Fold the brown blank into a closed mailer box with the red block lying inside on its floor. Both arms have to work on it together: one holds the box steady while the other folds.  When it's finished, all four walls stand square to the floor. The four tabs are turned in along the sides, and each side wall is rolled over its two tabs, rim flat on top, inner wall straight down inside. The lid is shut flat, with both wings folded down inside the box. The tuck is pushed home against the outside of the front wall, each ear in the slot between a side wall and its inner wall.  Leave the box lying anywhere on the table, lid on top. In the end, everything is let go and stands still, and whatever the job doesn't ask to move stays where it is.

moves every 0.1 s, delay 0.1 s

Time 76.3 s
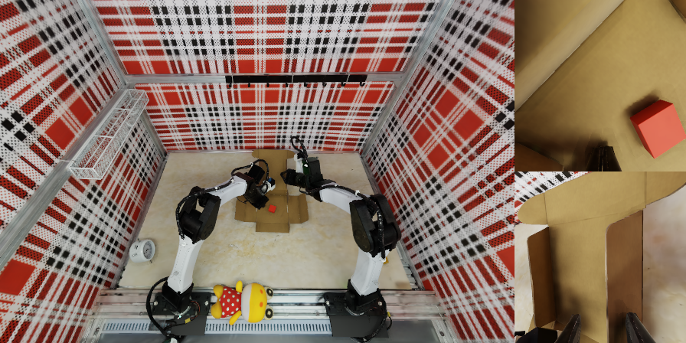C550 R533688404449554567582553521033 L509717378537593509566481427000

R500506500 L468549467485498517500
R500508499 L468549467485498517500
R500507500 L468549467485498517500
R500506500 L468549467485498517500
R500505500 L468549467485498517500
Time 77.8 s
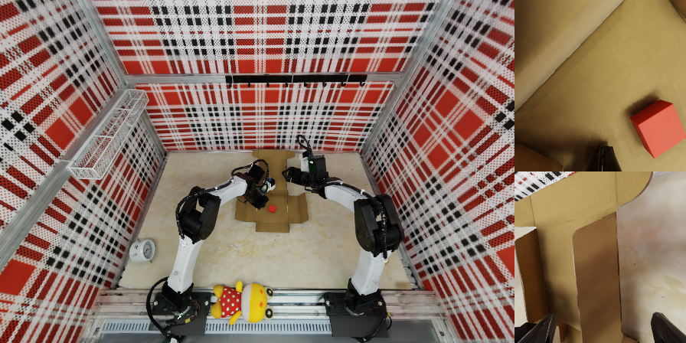C550 R543684408446553566580558518072 L509717378537593509566481427000

R510486525507493510500 L468549467485498517500
R506496522505492510500 L468549467485498517500
R505495524506491511500 L468549467485498517500
R504491517506493509500 L468549467485498517500
R506487515506495508500 L468549467485498517500
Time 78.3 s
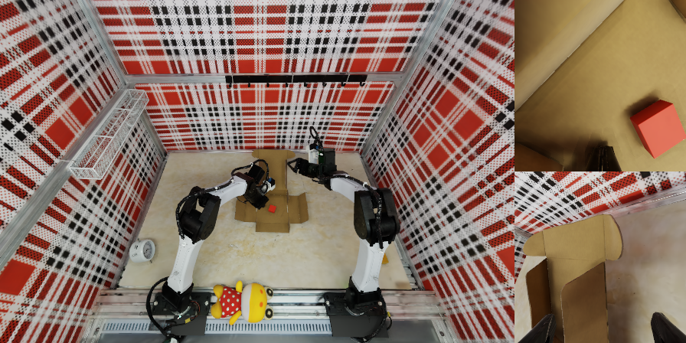C550 R546685416438546563572565524072 L509717378537593509566481427000

R504486513506495507500 L468549467485498517500
R504487514506495507500 L468549467485498517500
R505491512505496506500 L468549467485498517500
R506493510504497505500 L468549467485498517500
R505493509504497505500 L468549467485498517500
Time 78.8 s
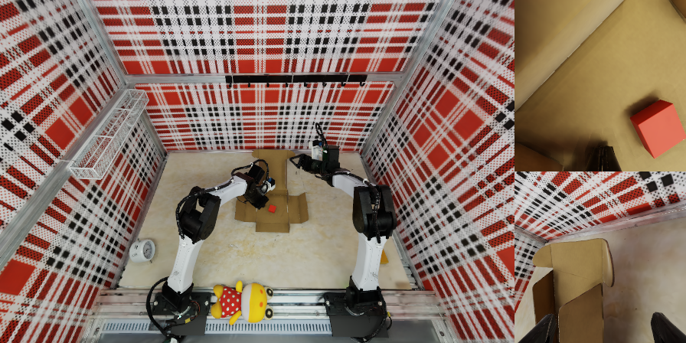C550 R548683421433539563567569529072 L509717378537593509566481427000

R504492510504497505500 L468549467485498517500
R505492510504497505500 L468549467485498517500
R505493508503498504500 L468549467485498517500
R504494505503499503500 L468549467485498517500
R503494502503499502500 L468549467485498517500
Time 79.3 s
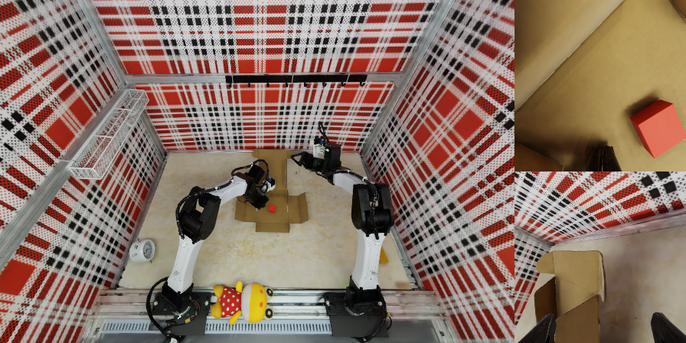C550 R548683424430536562563571531072 L509717378537593509566481427000

R502495501503499501500 L468549467485498517500
R503496501 L468549467485498517500
R503496501 L468549467485498517500
R503497501 L468549467485498517500
R502498501 L468549467485498517500
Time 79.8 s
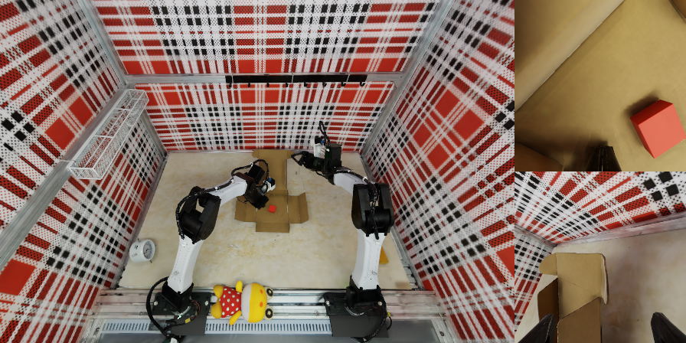C550 R549682424429534562562571532072 L509717378537593509566481427000

L468549467485498517500
L468549467485498517500
L468549467485498517500
L468549467485498517500
L468549467485498517500
R495504505 L468549467485498517500
R490506511499500500500 L468549467485498517500
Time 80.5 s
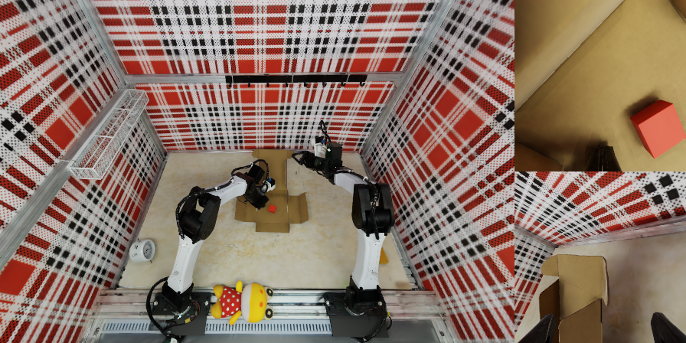C550 R549682425429533562562571533072 L509717378537593509566481427000

R491505510 L468549467485498517500
R490504511 L468549467485498517500
R488503509 L468549467485498517500
R487502511 L468549467485498517500
R491503507 L468549467485498517500
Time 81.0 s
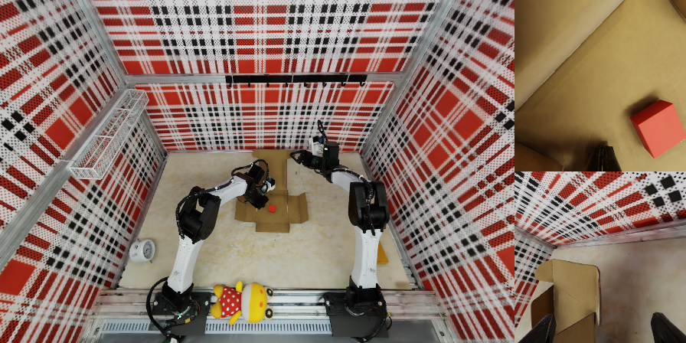C550 R546683429428532562562571535072 L509717378537593509566481427000

R494504506497503501500 L468549467485498517500
R495503507497503501500 L468549467485498517500
R494503508498503500500 L468549467485498517500
R492503508498502500500 L468549467485498517500
R491504507498502500500 L468549467485498517500
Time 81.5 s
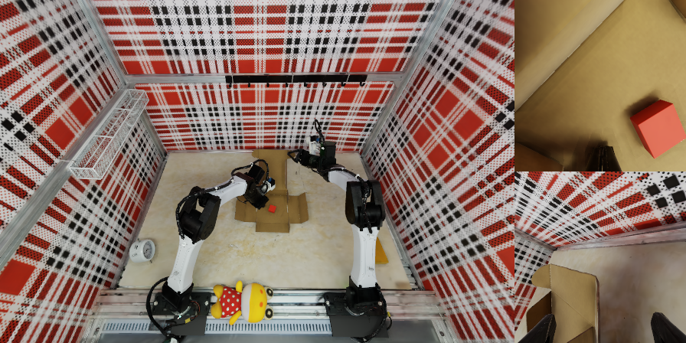C550 R544684431428532562561571534072 L509717378537593509566481427000

R493503506498502500500 L468549467485498517500
R496503504497503500500 L468549467485498517500
R498502502497503500500 L468549467485498517500
R498501502498502500500 L468549467485498517500
R498501501 L468549467485498517500
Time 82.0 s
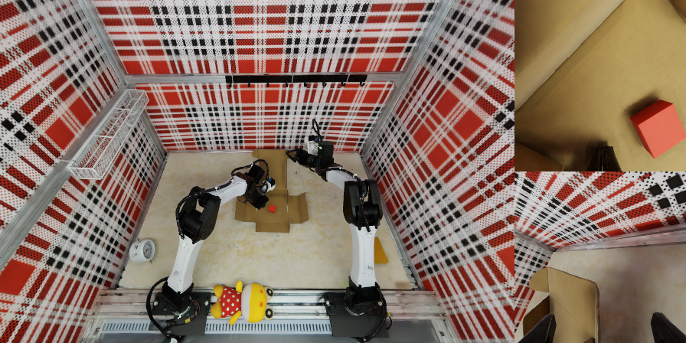C550 R543685432429532562561572533072 L509717378537593509566481427000

R498501501 L468549467485498517500
R498501501 L468549467485498517500
R499502500 L468549467485498517500
L468549467485498517500
R500503500 L468549467485498517500
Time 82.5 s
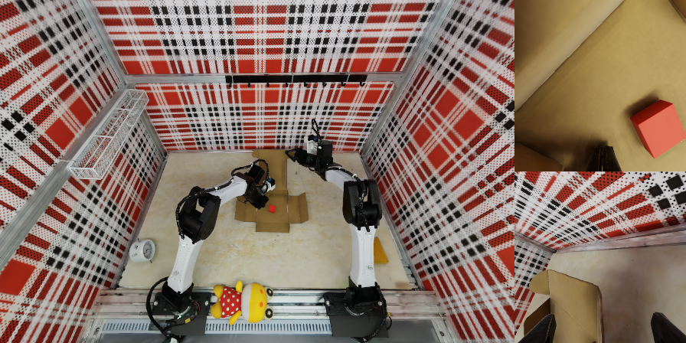C550 R542685433429533563562572532072 L509717378537593509566481427000

R501502500 L468549467485498517500
L468549467485498517500
L468549467485498517500
L468549467485498517500
L468549467485498517500
R500499500500500500460 L469549467485498517500
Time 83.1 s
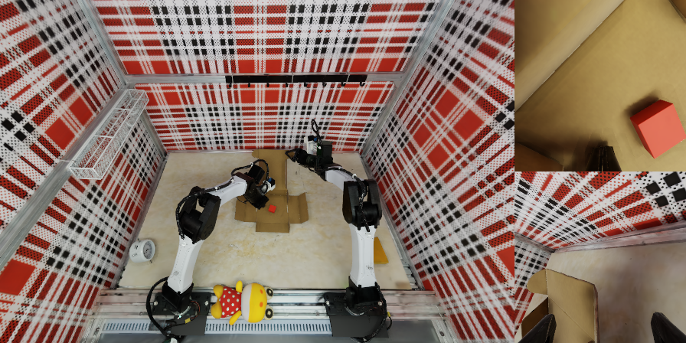C550 R542686433430534563562572531072 L509717378537593509566481427000

R500499500500500500460 L468549467485498517500
R500499500500500500460 L468549467485498517500
R500499500500500500466 L468549467485498517500
R500499500500500500475 L468549467485498517500
R500499500500500500495 L468549467485498517500
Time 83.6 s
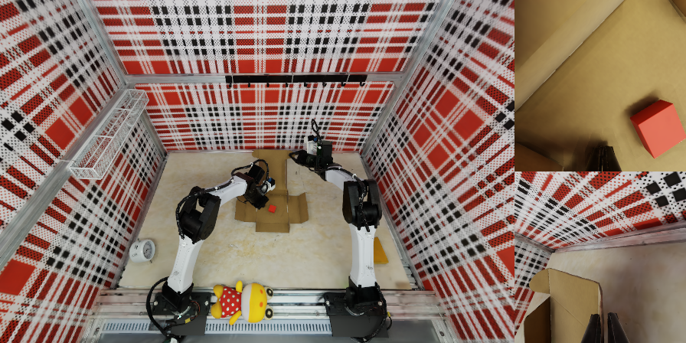C550 R542685433429534562562572531000 L509717378537593509566481427000

L468549467485498517500
L468549467485498517500
L468549467485498517500
L468549467485498517500
L468549467485498517500
R501498499 L468549467485498517500
R502496498 L468549467485498517500
R503495497 L468549467485498517500
R504493496 L468549467485498517500
R502493496499503493500 L468549467485498517500
R500493496499506487500 L468549467485498517500
R501494496498510481500 L468549467485498517500
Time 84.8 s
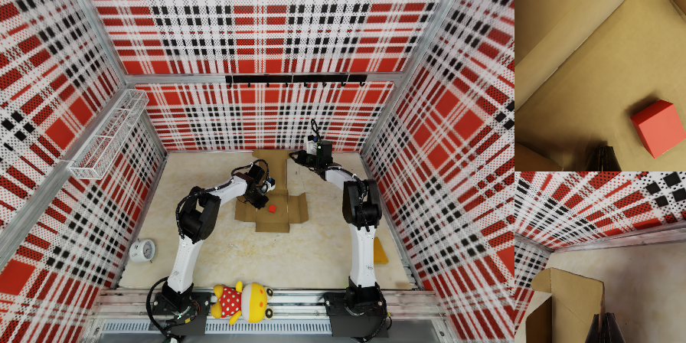C550 R542686433432536563565570530000 L509717378537593509566481427000

R502493495497511478500 L468549467485498517500
R501492494496512476500 L468549467485498517500
R501492494496512476500 L468549467485498517500
R501492494497512476500 L468549467485498517500
R501491493497511476500 L468549467485498517500
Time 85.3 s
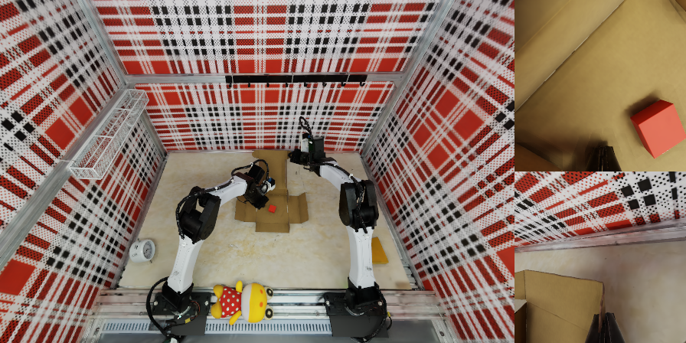C550 R542687434453555570585549518000 L509717378537593509566481427000

R500491493497511476500 L468549467485498517500
R500492493496511476500 L468549467485498517500
R500495495497510476500 L468549467485498517500
R500501497497510476500 L468549467485498517500
R500505500497510476500 L468549467485498517500
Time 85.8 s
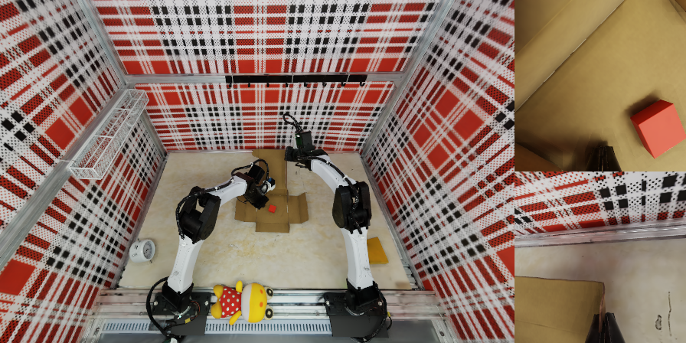C550 R541683433480567571597523505000 L509717378537593509566481427000

R499506500497510476500 L469549467485498517500
R499506499497510476500 L468549467485498517500
R499505498497510476500 L468549467485498517500
R499503497498507483500 L468549467485498517500
R500502495499504489500 L468549467485498517500
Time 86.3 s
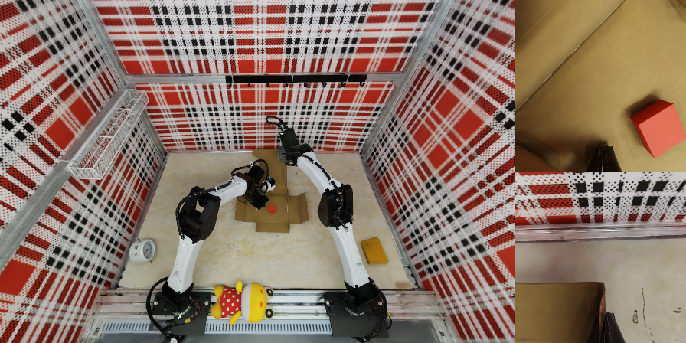C550 R540685434508571570600494494000 L509717378537593509566481427000

R500500494499502495500 L468549467485498517500
R500501495499501497500 L468549467485498517500
R500501495 L468549467485498517500
R500502496 L468549467485498517500
R500502496 L468549467485498517500
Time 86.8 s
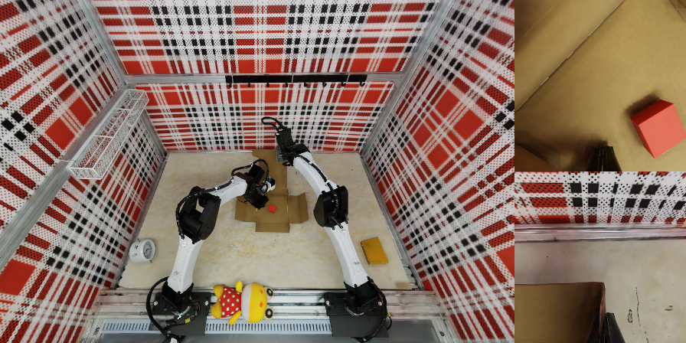C550 R540685434511571570599491493000 L509717378537593509566481427000

R501502496 L468549467485498517500
R501503496 L468549467485498517500
R501503497 L468549467485498517500
R501502497 L468549467485498517500
R501500498 L468549467485498517500
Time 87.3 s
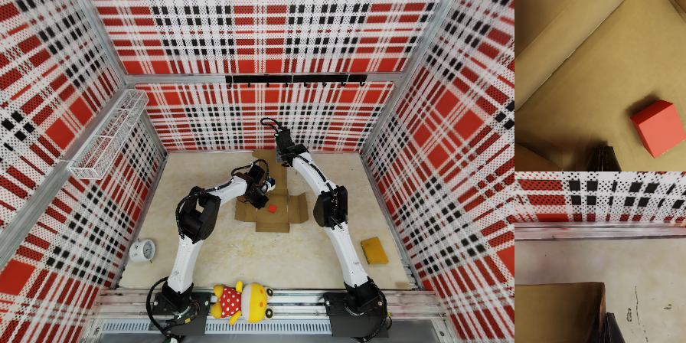C550 R540686434512571570599490493000 L509717378537593509566481427000

R500499498 L468549467485498517500
R501500498 L468549467485498517500
R501500498 L468549467485498517500
R501500498 L468549467485498517500
R501500498 L468549467485498517500
R501499498 L468549467485498517500
R500499498 L468549467485498517500
R501500498 L468549467485498517500
R500500498 L468549467485498517500
R500500498 L468549467485498517500
L468549467485498517500
L468549467485498517500
L468549467485498517500
R501500499499500500534 L469549467485498517500
R500500499499500500534 L469549467485498517500
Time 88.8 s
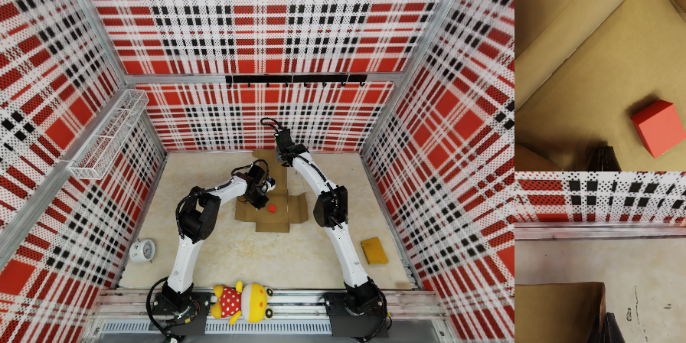C550 R540686433513571569599489493010 L509717378537593509566481427000

R500499501500500501523 L468549467485498517500
R497498503 L468549467485498517500
R497499503 L468549467485498517500
R497499504 L468549467485498517500
R496492497 L468549467485498517500
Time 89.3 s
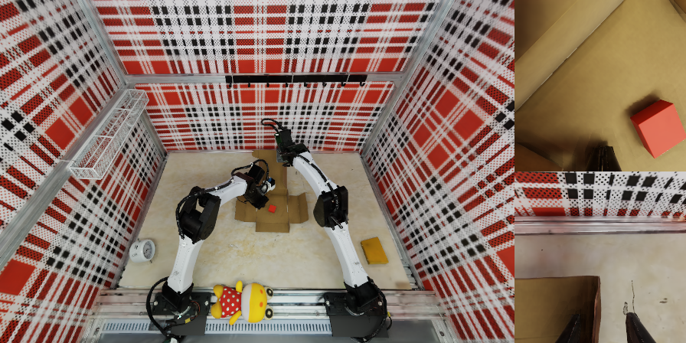C550 R540686432513573567599489493033 L509717378537593509566481427000

R494485490 L468549467485498517500
R494478482 L468549467485498517500
R493473478 L468549467485498517500
R493471479503500501500 L468549467485498517500
R494468481505500501500 L468549467485498517500
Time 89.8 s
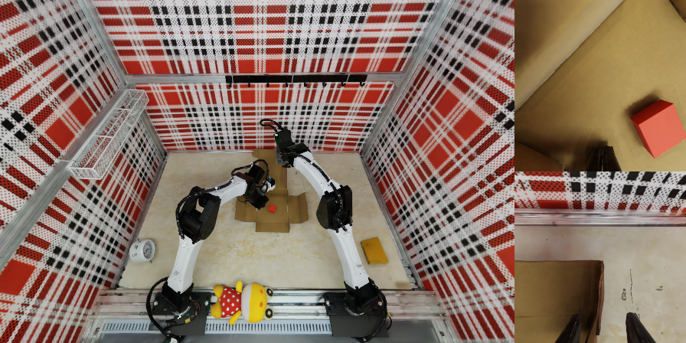C550 R538682424512575565599488495033 L509717378537593509566481427000

R502474477504503506500 L468549467485498517500
R511479471503506510500 L468549467485498517500
R515481469503509514500 L468549467485498517500
R513481471504510517500 L468549467485498517500
R510482474504510519500 L468549467485498517500
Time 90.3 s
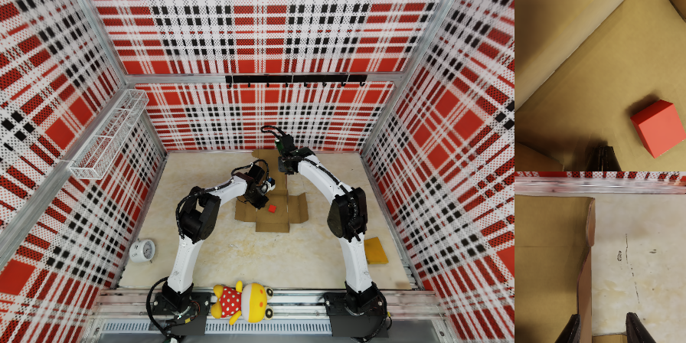C550 R541680407510581558599493492033 L509717378537593509566481427000

R509485474504509519500 L468549467485498517500
R510488474503509519500 L468549467485498517500
R512490473503510519500 L468549467485498517500
R511489474503510519500 L468549467485498517500
R505494475502513519500 L468549467485498517500
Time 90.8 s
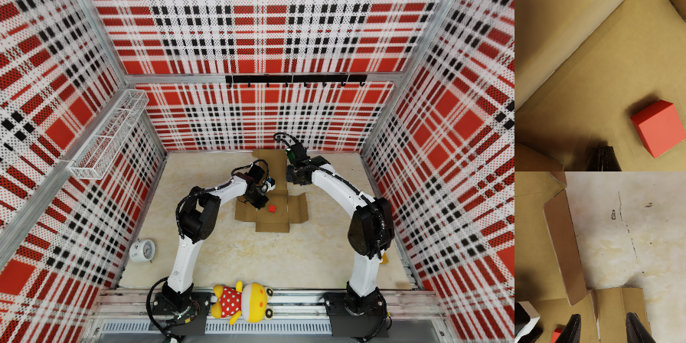C550 R546680389501586551598510482033 L509717378537593509566481427000

R498498477501515518500 L468549467485498517500
R493504477500517518500 L468549467485498517500
R493508475499518517500 L468549467485498517500
R490508473499518517500 L468549467485498517500
R490506473499519517500 L468549467485498517500
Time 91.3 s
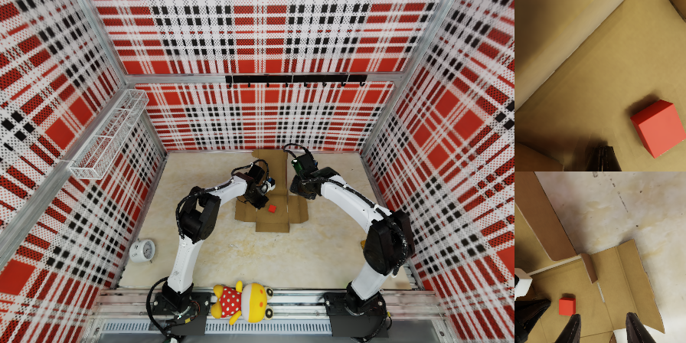C550 R547684374495590544590523463033 L509717378537593509566481427000

R490505474499519517500 L468549467485498517500
R491507474499520517500 L468549467485498517500
R491508474498520517500 L468549467485498517500
R491509473498520517500 L468549467485498517500
R481512480499517519500 L468549467485498517500
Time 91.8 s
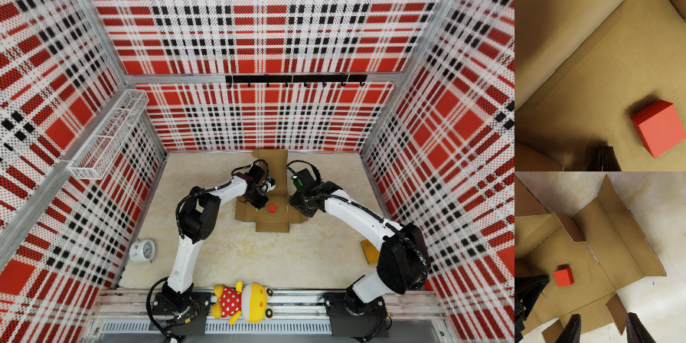C550 R544688358489592537575532442033 L509717378537593509566481427000

R471516485501514520500 L468549467485498517500
R473511497503510516500 L468549467485498517500
R470512499504510517500 L468549467485498517500
R467510500505510518500 L468549467485498517500
R472509501505508516500 L468549467485498517500
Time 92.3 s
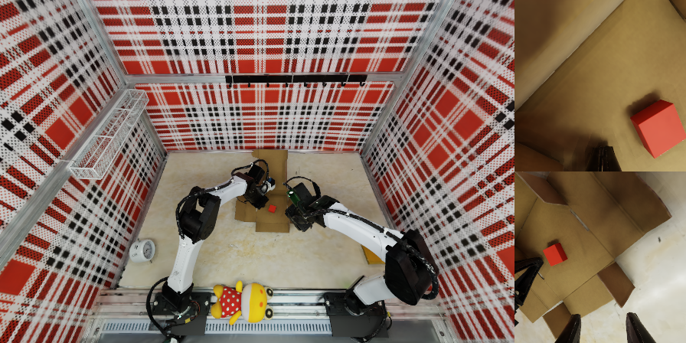C550 R536696349479591535561540432033 L509717378537593509566481427000

R471508500505508516500 L468549467485498517500
R471505503506509516500 L468549467485498517500
R470506501505508516500 L468549467485498517500
R477502505505506513500 L468549467485498517500
R480500508505506512500 L468549467485498517500
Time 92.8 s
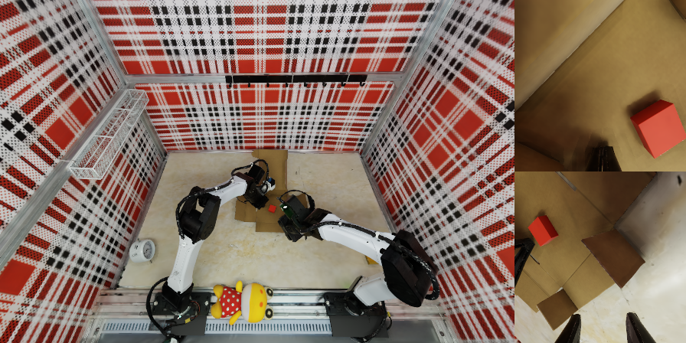C550 R528702343469589535551546427033 L509717378537593509566481427000

R482501508506506511500 L468549467485498517500
R482503505505505510500 L468549467485498517500
R485504505504504509500 L468549467485498517500
R486502508505504508500 L468549467485498517500
R487502508505504508500 L468549467485498517500
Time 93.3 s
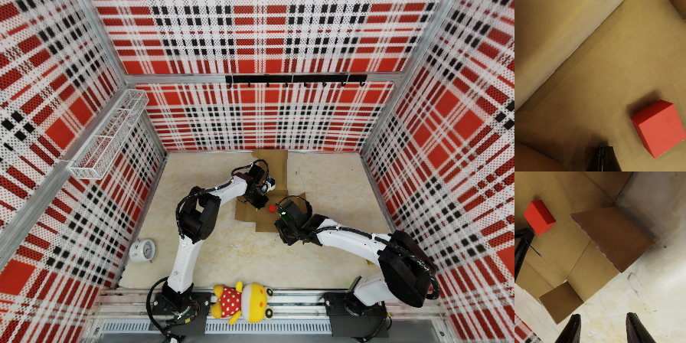C550 R524703342464586537544550425033 L509717378537593509566481427000

R487504506504503507500 L468549467485498517500
R487504506504503506500 L468549467485498517500
R489503507504503505500 L468549467485498517500
R491503508504502504500 L468549467485498517500
R495504509504502503500 L468549467485498517500
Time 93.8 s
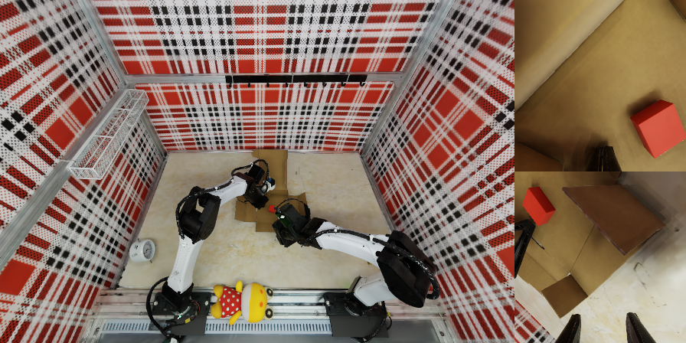C550 R521703341460584538540553425033 L509717378537593509566481427000

R496504509504502502500 L468549467485498517500
R497504508503501502500 L468549467485498517500
R497504508503501502500 L468549467485498517500
R497503508503501501500 L468549467485498517500
R497500507503501501500 L468549467485498517500
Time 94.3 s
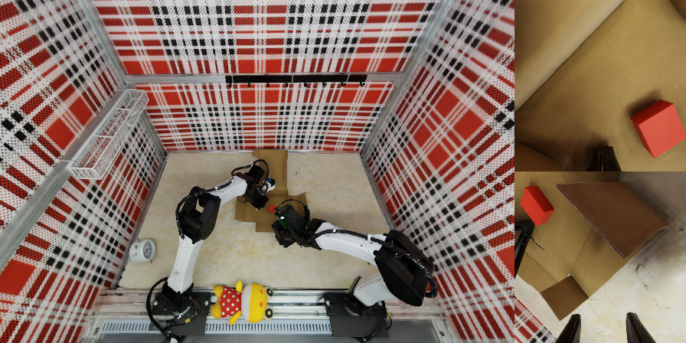C550 R520705341460583538539554425033 L509717378537593509566481427000

R498498506503501501500 L468549467485498517500
R500497505 L468549467485498517500
R501499503 L468549467485498517500
L468549467485498517500
L468549467485498517500
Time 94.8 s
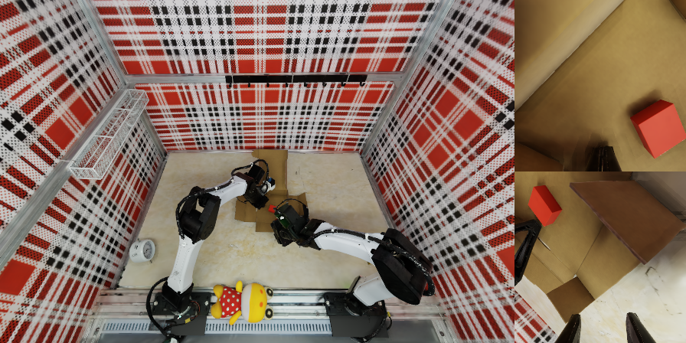C550 R519704343459581541537556426033 L509717378537593509566481427000

L468549468485498517500
L468549467485498517500
L468549467485498517500
R501507500 L468549467485498517500
R501514502500501500500 L468549467485498517500
R500520503 L468549467485498517500
R499521505500502500500 L468549467485498517500
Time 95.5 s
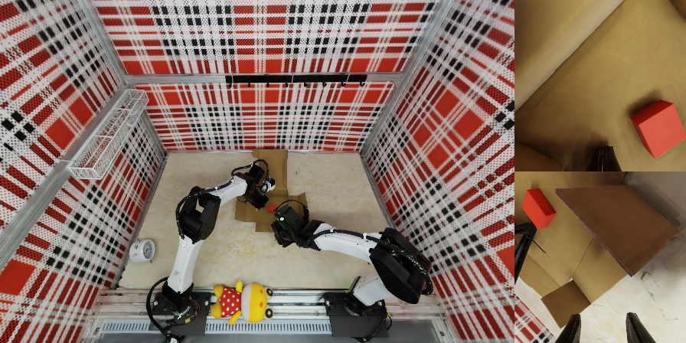C550 R520708342460582540538555426033 L509717378537593509566481427000

R497515507 L468549467485498517500
R497510509502501502500 L468549467485498517500
R497508509502501503500 L468549467485498517500
R498509509 L468549467485498517500
R498506511 L468549467485498517500
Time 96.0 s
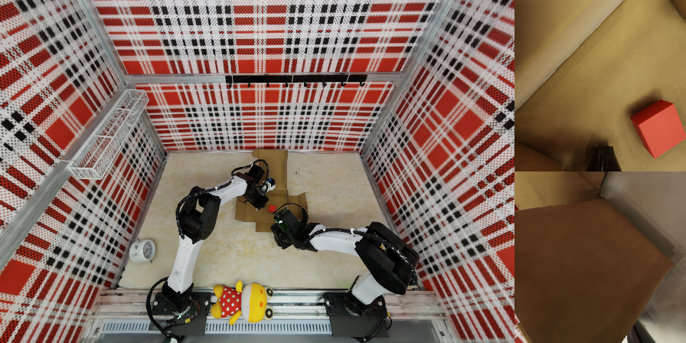C550 R520714344461582541537555425033 L509717378537593509566481427000

R498503514 L468549467485498517500
R500503514 L468549467485498517500
R499504515 L468549467485498517500
R499499514 L468549467485498517500
R499494514 L468549467485498517500
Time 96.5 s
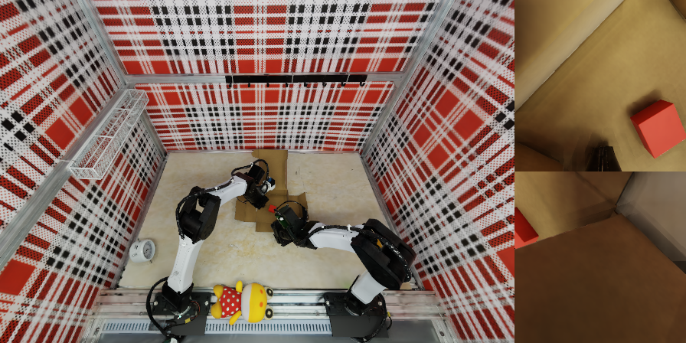C550 R519714347458582540536555425033 L509717378536593509566481427000

R500490515 L468549467484498516500
R500486517 L468549467485498517500
R500482520503501499500 L469549466484498517500
R500478522504501499500 L469549466484498516500
R500476525505502500500 L468549467485498516500
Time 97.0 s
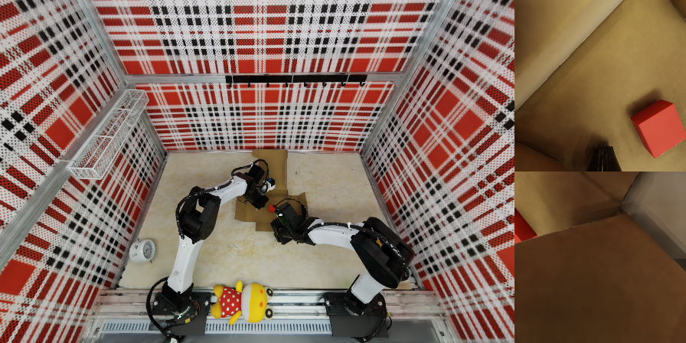C550 R519713348459584536538551423033 L509717378536593509566481427000

R501474528506502500500 L469549467485498517500
R500474531507502501500 L469549466484499517500
R500475533507502501500 L469549466484498516500
R500477532508502501500 L468549467484498516500
R499484524506501500500 L469549466484499516500
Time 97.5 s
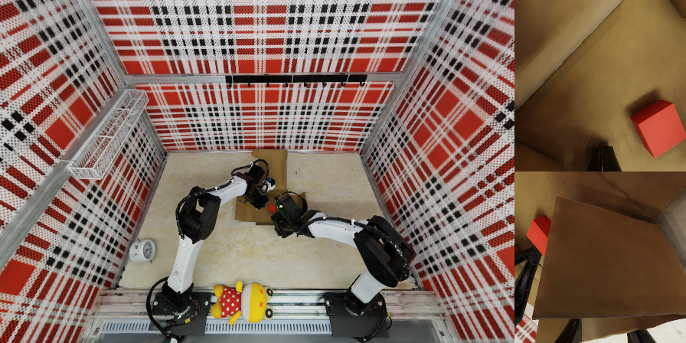C550 R520707355459582540536554424033 L509717378536593510566482427000

R498491516 L469549466484499516500
R497493514 L469549466484499516500
R498493514 L469549466484499516500
R498493514 L469549466484499516500
R497493511 L469549466484499516500
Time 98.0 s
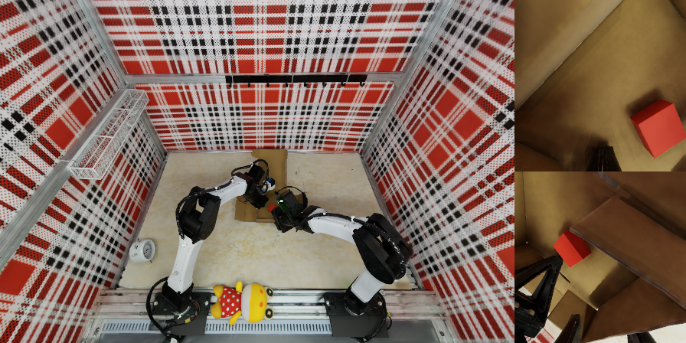C550 R520707358461582541536555425033 L509717378536593510566482427000

R497493509 L469549466484499516500
R497493507 L469549466484499516500
R497493507 L469549466484499516500
R497493507 L469549466484499516500
R496493507 L469549466484499516500
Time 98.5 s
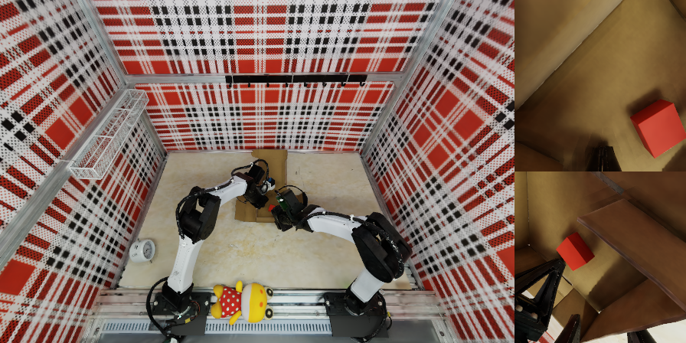C550 R520707359461582541536555425033 L509717378536593510566482427000

R496493506 L469549466484499516500
R497494505 L469549466484499516500
R497494504 L469549466484499516500
R497494504 L469549466484499516500
R497494504 L469549466484499516500
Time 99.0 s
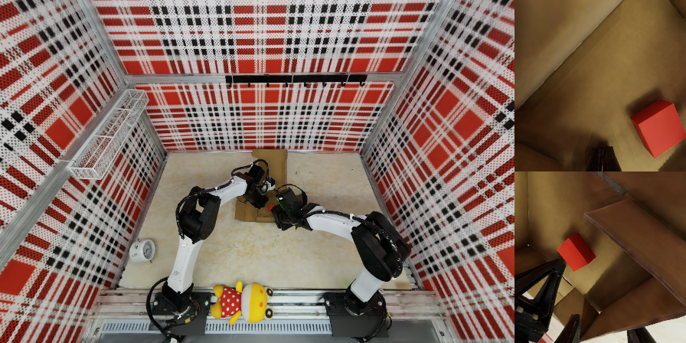C550 R520707359461583540538554425033 L509717378536593510566482427000

R497494504 L469549466484499516500
R497495504 L469549466484499516500
R497495504 L469549466484499516500
R497495504 L469549466484499516500
R497495504 L469549466484499516500
R497495504 L469549466484499516500
R497495504 L469549466484499516500
R497495504 L469549466484499516500
R498495504 L469549466484499516500
R498496504 L469549466484499516500
R498496504 L469549466484499516500
R498496503 L469549466484499516500
R498496503 L469549466484499516500
R498496503 L469549466484499516500
R498490500501500501506 L469549466484499516500
R498483496501500501506 L469549466484499516500
R499478492 L469549466484499516500
R501475487 L469549466484499516500
R517479487502495497500 L469549465484499516500
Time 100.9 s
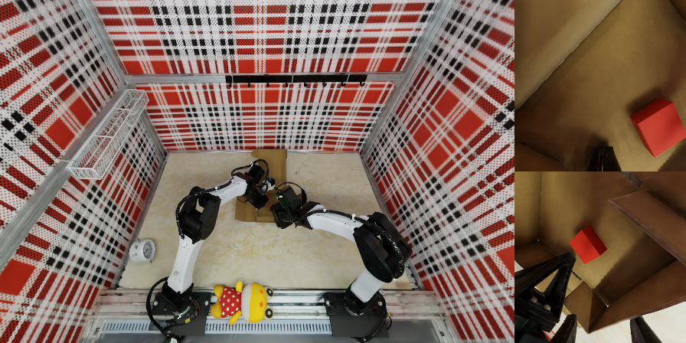C550 R518700361458580543536558427039 L509717378536593510566482427000

R537491484501491491500 L469549465484499516500
R545513476496488486500 L469549465484499516500
R553527470493485482500 L469549465484499516500
R554536462490481480500 L469549465484499516500
R549537459488481481500 L469549465484499516500
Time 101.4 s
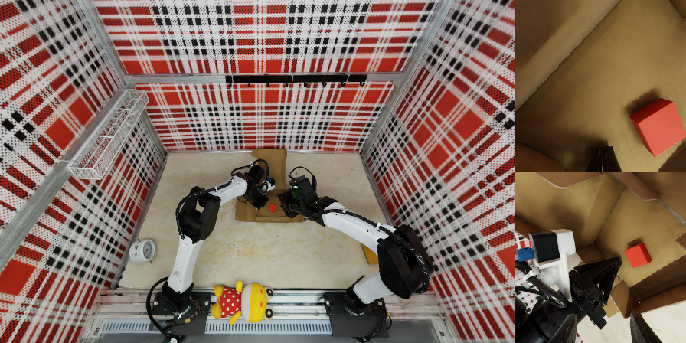C550 R529687367456572554542569442039 L509717378536593510566482427000

R548533459489479481500 L469549465484499516500
R547532458489478482500 L469549465484499516500
R543534456488479483500 L469549465484499516500
R536541462488477486500 L469549465484499516500
R528547467489473490500 L469549465484499516500
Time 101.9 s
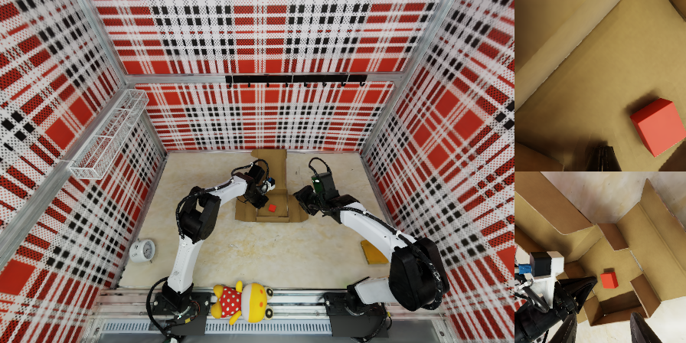C550 R546684368460574554561566456039 L509717378536593510566482427000

R525552472489471493500 L469549465484499516500
R522555475488469494500 L469549465484499516500
R516555477489467496500 L469549465484499516500
R513548479491467498500 L469549465484499516500
R511538482493467500500 L469549465484499516500
